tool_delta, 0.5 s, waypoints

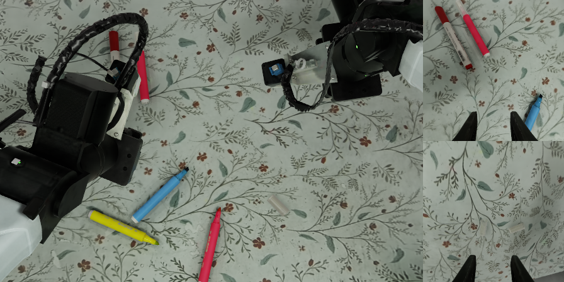R 183 629 275, -3 98 20, -15 -21 97, 36. L -129 644 180, 16 88 44, 93 2 -37, 36. Camera 750, 0 97 26, 100 0 0

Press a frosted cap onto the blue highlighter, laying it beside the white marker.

R473497523523497520501 L436553470480493536501
